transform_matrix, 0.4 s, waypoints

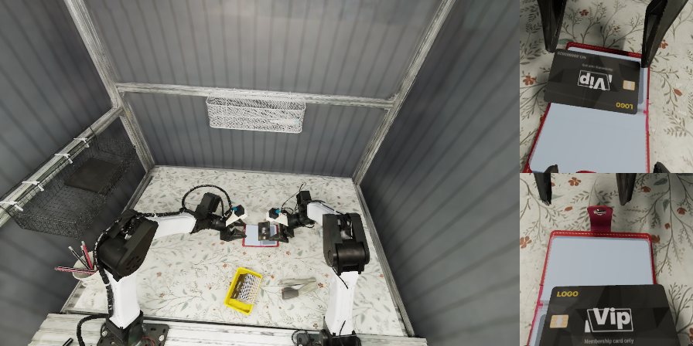R 381 -118 47, -3 81 -59, 100 6 4, 84. L 358 0 64, 9 -84 -54, -98 -17 10, 54. Camera -78 -69 843, 70 1 -71, 5 -100 3
right matrix: -0.065 0.997 -0.029 0.381 0.587 0.061 0.808 -0.118 0.807 0.036 -0.589 0.047; gripper: 0.084
left matrix: 0.180 -0.979 0.091 0.358 -0.517 -0.173 -0.838 0.000 0.837 0.104 -0.538 0.064; gripper: 0.054

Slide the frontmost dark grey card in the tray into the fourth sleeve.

right matrix: -0.023 0.997 -0.069 0.371 0.542 0.070 0.837 -0.114 0.840 -0.018 -0.543 0.039; gripper: 0.082
left matrix: 0.049 -0.997 0.065 0.363 -0.499 -0.081 -0.863 0.002 0.865 0.010 -0.502 0.052; gripper: 0.056
